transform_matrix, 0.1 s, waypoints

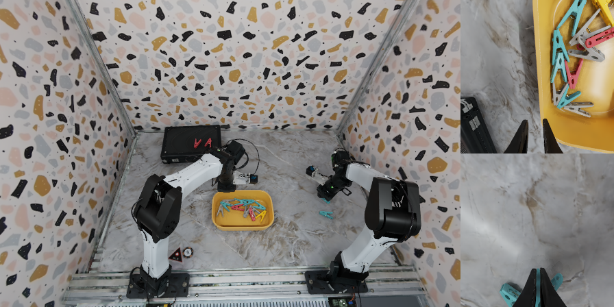R 326 -337 39, 14 11 -98, 65 -76 1, 4. L 333 60 107, 19 -14 -97, -98 5 -20, 18. Camera -134 80 879, 64 -3 -77, -2 -100 2
right matrix: 0.751 0.646 0.138 0.326 0.637 -0.763 0.108 -0.337 0.175 0.006 -0.985 0.039; gripper: 0.004
left matrix: -0.077 -0.978 0.194 0.333 -0.989 0.050 -0.138 0.060 0.125 -0.203 -0.971 0.107; gripper: 0.018

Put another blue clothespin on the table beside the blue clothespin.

right matrix: 0.753 0.637 0.168 0.329 0.629 -0.771 0.101 -0.342 0.193 0.030 -0.981 0.042; gripper: 0.000
left matrix: -0.222 -0.963 0.153 0.300 -0.967 0.197 -0.164 0.047 0.128 -0.184 -0.975 0.111
